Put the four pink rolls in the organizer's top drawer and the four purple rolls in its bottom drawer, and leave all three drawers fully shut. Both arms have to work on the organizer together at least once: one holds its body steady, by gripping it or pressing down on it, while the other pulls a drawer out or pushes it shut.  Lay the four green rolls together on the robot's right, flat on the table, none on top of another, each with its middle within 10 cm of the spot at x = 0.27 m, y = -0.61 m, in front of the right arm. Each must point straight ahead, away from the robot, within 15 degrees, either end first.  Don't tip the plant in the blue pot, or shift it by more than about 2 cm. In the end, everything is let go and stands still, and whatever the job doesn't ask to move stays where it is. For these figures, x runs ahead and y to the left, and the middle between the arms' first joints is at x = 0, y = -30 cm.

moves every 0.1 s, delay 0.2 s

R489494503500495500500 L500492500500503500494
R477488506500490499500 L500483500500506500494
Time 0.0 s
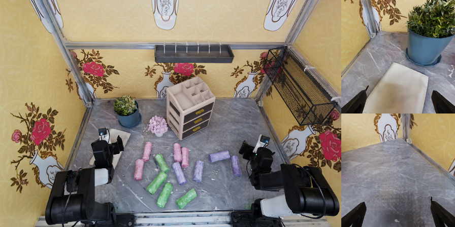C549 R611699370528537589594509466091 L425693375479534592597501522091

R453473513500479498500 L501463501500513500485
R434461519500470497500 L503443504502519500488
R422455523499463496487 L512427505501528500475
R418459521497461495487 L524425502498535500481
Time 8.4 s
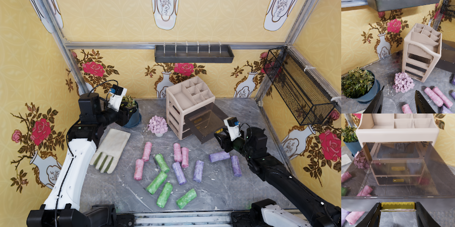C549 R560668368451537579585501552054 L462635378551535579584500446045

R502507501497501499500
R502508501497501499500
R507507493497501499500
R512507485
R505507472491503501500
R494510462484503502500
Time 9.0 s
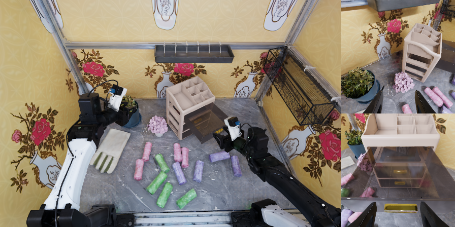C549 R560666368450534579585501553061 L462635378551535579584500446045

R476516460473505504500
R466519463465508505500
R461516469466512504500
R462516473470516502500
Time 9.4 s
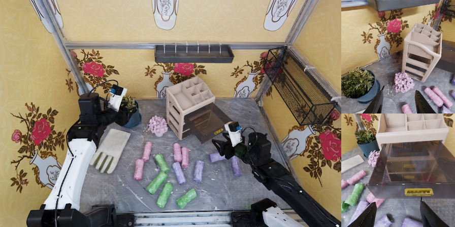C549 R554665357446540574583510555061 L462635378551535579584500446045

R462521477475518498500
R461519481481519496500
R460512486487519496500
R459506489491519496500
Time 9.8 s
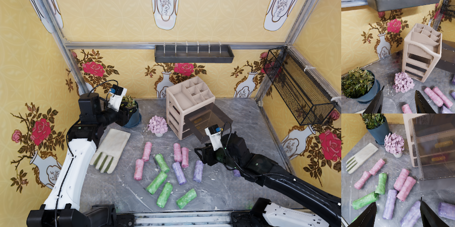C549 R532670344447562559584527547061 L462635378551535579584500446045

R459505491492518496500
R459504491493517496500
R460505490493515496500
R460506489494514495500
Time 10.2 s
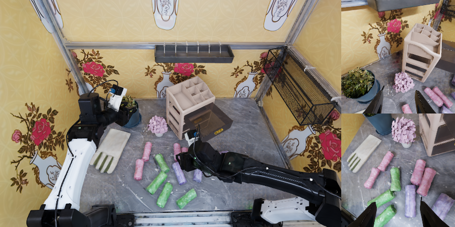C549 R515671339454568556588529537061 L462635378551535579584500446045

R461507488494513495500
R461509487494512494500
R462510487494512493500
R463510487494511492500
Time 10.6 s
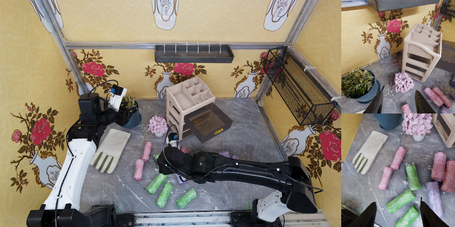C549 R496672334458573554591531528061 L462635378551535579584500446045

R466516489494511492500
R471522492493510491500
R479531498496511488500
R484538503498512486500
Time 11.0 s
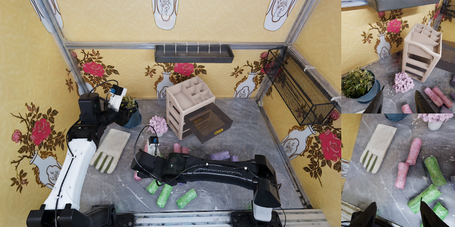C549 R478673329462578550592533519061 L462635378551535579584500446045

R491548509500513484500
R497555515503514483500
R503556519504513483500
R507552521505512484500
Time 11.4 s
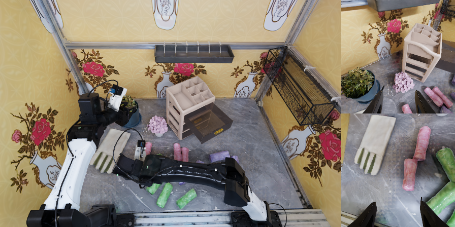C549 R466684330471582549595529509061 L462635378551535579584500446045

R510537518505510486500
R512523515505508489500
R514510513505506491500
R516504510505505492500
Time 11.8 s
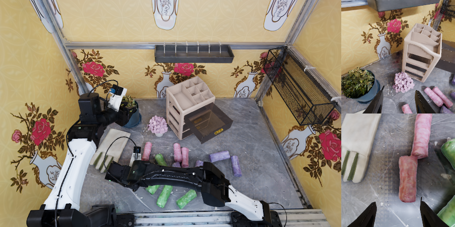C549 R462700333483584551598519501061 L462635378551535579584500446045

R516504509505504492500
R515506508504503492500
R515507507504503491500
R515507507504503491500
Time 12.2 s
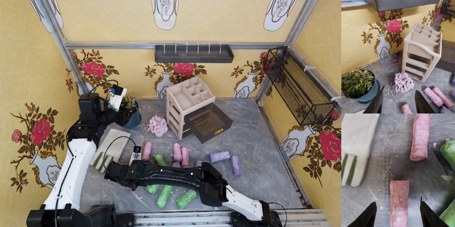C549 R463699334484584552598519499061 L462635378551535579584500446045

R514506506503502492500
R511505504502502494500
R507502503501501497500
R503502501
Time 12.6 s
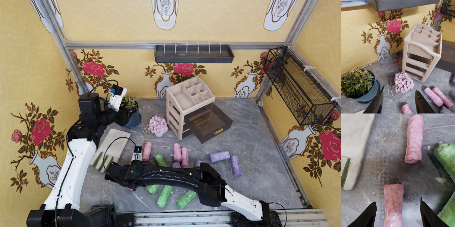C549 R465700335489583555599514498061 L462635378551535579584500446045

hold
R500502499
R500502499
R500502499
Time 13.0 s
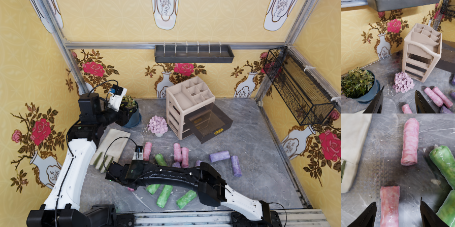C549 R466700336492583556599512497061 L462635378551535579584500446045

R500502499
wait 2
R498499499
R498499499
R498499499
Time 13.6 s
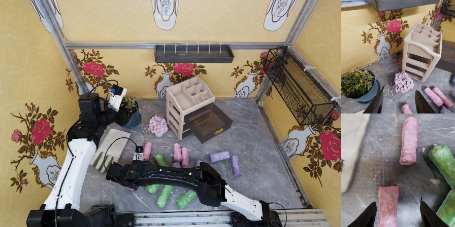C549 R467701336492583555599511497061 L462635378551535579584500446045

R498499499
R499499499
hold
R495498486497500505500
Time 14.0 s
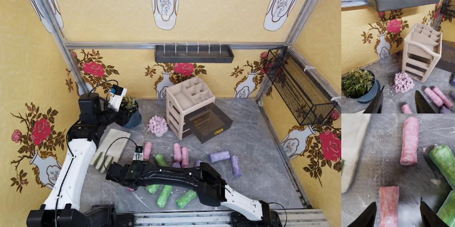C549 R467701336492583556599512497061 L462635378551535579584500446045

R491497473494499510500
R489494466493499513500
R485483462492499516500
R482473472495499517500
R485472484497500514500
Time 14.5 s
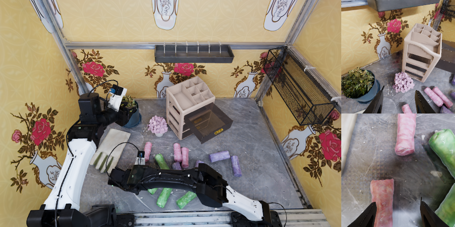C549 R468707331491585552599513496061 L462635378551535579584500446045

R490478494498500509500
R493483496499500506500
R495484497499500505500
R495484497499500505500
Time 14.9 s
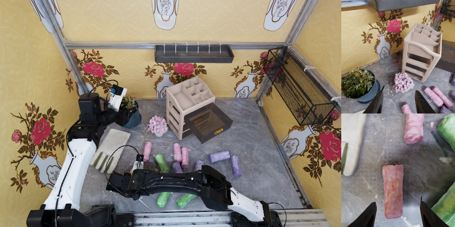C549 R465704325483585549598521496061 L462635378551535579584500446045

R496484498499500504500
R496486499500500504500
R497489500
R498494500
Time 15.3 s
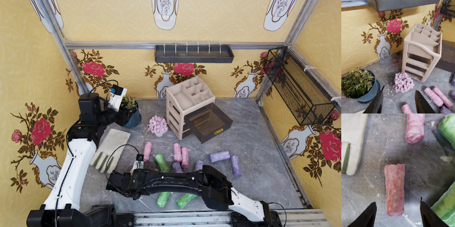C549 R464702325482585549597523495061 L462635378551535579584500446045

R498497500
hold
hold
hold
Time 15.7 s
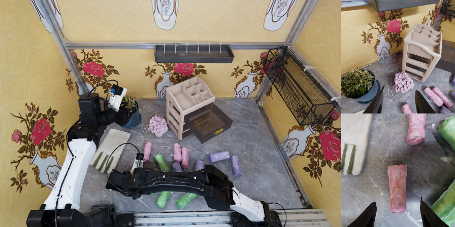C549 R464700325480585549597525495061 L462635378551535579584500446045

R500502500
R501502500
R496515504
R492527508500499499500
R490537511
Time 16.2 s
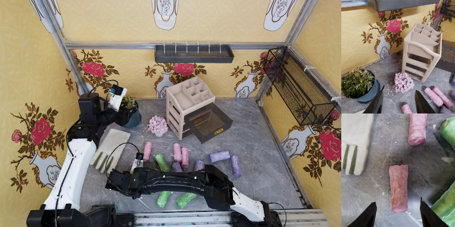C549 R463699325479585549596526495061 L462635378551535579584500446045

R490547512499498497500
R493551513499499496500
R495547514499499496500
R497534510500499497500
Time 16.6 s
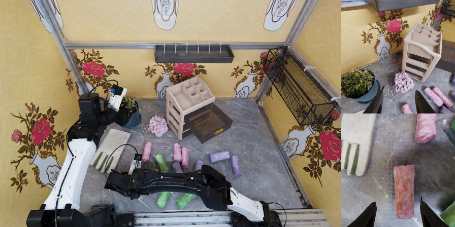C549 R460704326477584549596529496061 L462635378551535579584500446045

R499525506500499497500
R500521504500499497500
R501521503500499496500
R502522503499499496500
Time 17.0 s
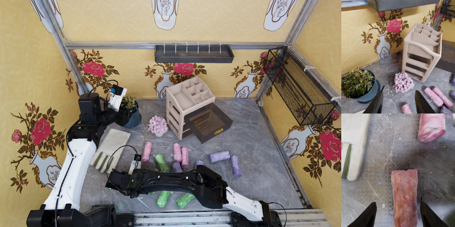C549 R458709329477584549596529496061 L462635378551535579584500446045

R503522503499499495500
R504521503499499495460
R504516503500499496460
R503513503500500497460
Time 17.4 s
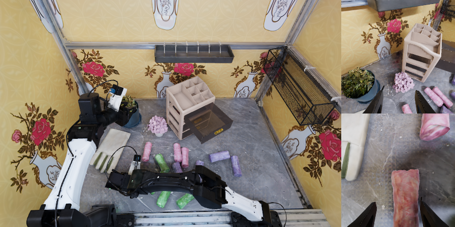C549 R458711329477584549596528496052 L462635378551535579584500446045

R504513502500500497475
R508518500498500495487
R510519499498500494500
R510518498498500494500
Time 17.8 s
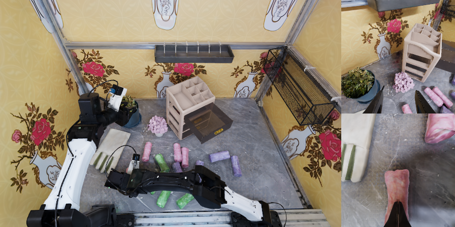C549 R456710330475583550595531497000 L462635378551535579584500446045

R510516498498500495500
R509515498498500495500
R508514498498500495500
R508513498498500495500
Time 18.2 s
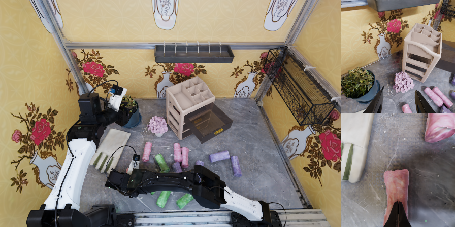C549 R456711330475583550595530497000 L462635378551535579584500446045

R508513498498500495500
R508513498498500495500
R508513498498500495500
R508513498498500495500
R508513498498500495500
R508513498498500495500
R508513498498500495500
R508513498498500495500
R508513498498500495500
R508513498498500495500
R511503495498500495514
R513494491498500495506
R515488488498500496540
R514480486498499497540
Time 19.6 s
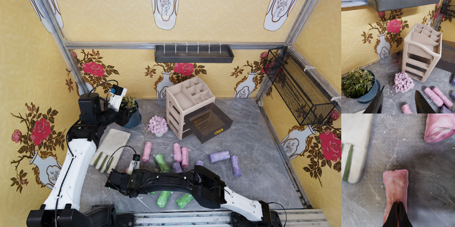C549 R457712330476583550596529497008 L462635378551535579584500446045

R511479487498500498534
R504477490499500501511
R500477491499500503505
R498476491499499503500
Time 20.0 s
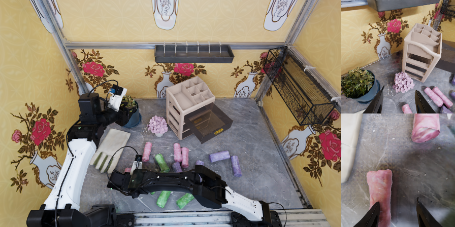C549 R461713330481585549597524496052 L462635378551535579584500446045

R498476491499499503500
R498476491499499504500
R496477492500499504500
R494479494501499505500
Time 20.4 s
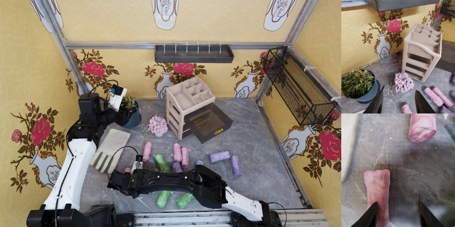C549 R463712329483586548598521496055 L462635378551535579584500446045

R492480499502500506500
R493484503502501506500
R495489506502502504500
R496495506502501503500
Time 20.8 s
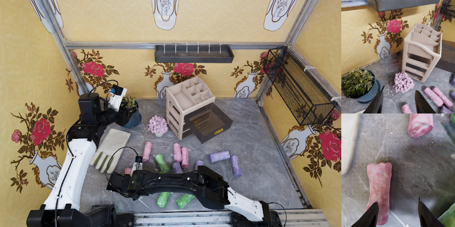C549 R463709326482586547597522497055 L462635378551535579584500446045

R496498505
R496498504
R498499503
R499500503
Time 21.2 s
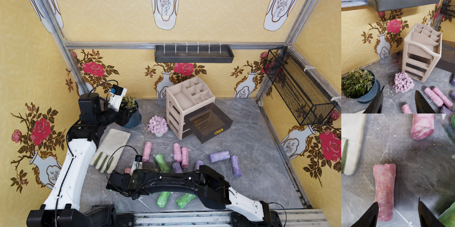C549 R462707326480586547597525497055 L462635378551535579584500446045

R500500503
hold
hold
hold
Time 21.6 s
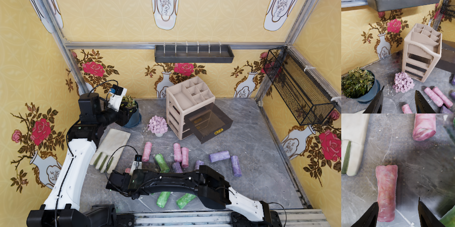C549 R461707326479585548597526497055 L462635378551535579584500446045

hold
R491500498496494499500
R482499497492489499500
R479503497491488499500
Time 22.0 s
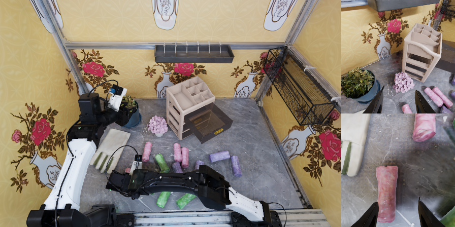C549 R461706327479585548597526497055 L462635378551535579584500446045

R485518498491490496500
R496538498492493492500
R500548498493495491500
R501548499494496492500
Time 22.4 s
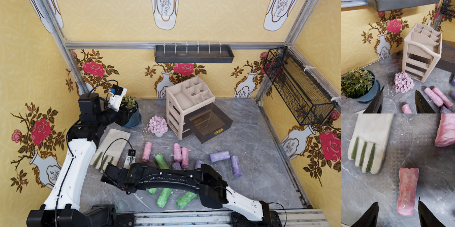C549 R453700328469584544595532504055 L462635378551535579584500446045

R498542501495497495500
R495536503496498497500
R493533503497498498500
R494528502497498499500
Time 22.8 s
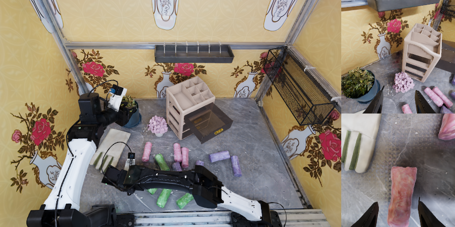C549 R453709328474587541596527505055 L462635378551535579584500446045

R496523500497498499500
R497519499496498499500
R499519499496498498500
R499520498496498497500
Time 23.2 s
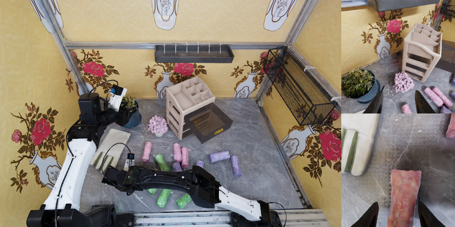C549 R452712329473587541596527505055 L462635378551535579584500446045

R499520498497498497500
R500518498497499497460
R503513498498499498460
R501504499499500499463
